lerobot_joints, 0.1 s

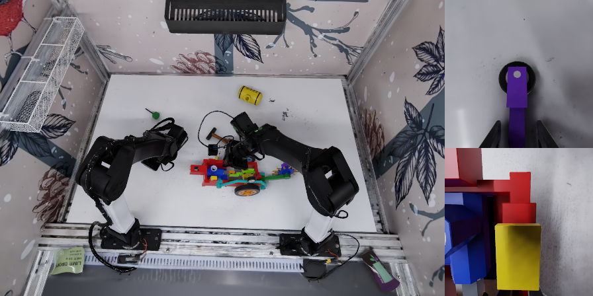R joints 37 104 70 -39 -27 -55, 265 -11 67, -6 54 -84, 99 10 -1, 12. L joints -23 105 55 -42 -43 -95, 304 301 21, 25 66 -71, 94 -34 1, 34. Camera -100 -22 908, 45 3 -89, 4 -100 -1
{"right_j1.pos": 36.8, "right_j2.pos": 104.4, "right_j3.pos": 69.9, "right_j4.pos": -38.5, "right_j5.pos": -27.3, "right_j6.pos": -55.0, "right_grip.pos": 13, "left_j1.pos": -23.0, "left_j2.pos": 105.4, "left_j3.pos": 54.5, "left_j4.pos": -41.5, "left_j5.pos": -43.0, "left_j6.pos": -94.6, "left_grip.pos": 36}

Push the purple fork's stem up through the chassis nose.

{"right_j1.pos": 36.8, "right_j2.pos": 104.4, "right_j3.pos": 69.9, "right_j4.pos": -38.5, "right_j5.pos": -27.3, "right_j6.pos": -55.0, "right_grip.pos": 0, "left_j1.pos": -24.0, "left_j2.pos": 105.0, "left_j3.pos": 55.3, "left_j4.pos": -44.2, "left_j5.pos": -43.3, "left_j6.pos": -96.6, "left_grip.pos": 37}
